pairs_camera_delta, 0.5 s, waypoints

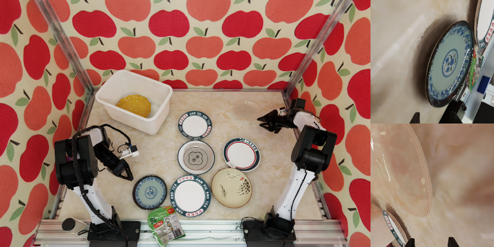R 388 -8 1070, -57 1 82, 47 82 32, 33. L -242 233 903, 61 72 34, 56 -9 -82, 31. Camera 946, 1 -54 -84

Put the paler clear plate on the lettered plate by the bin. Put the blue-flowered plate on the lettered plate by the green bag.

R: position x=+16 y=-19 z=+6 rotation rx=+3.2 ry=+4.7 rz=-0.6 grip=+1 | L: grip=+1
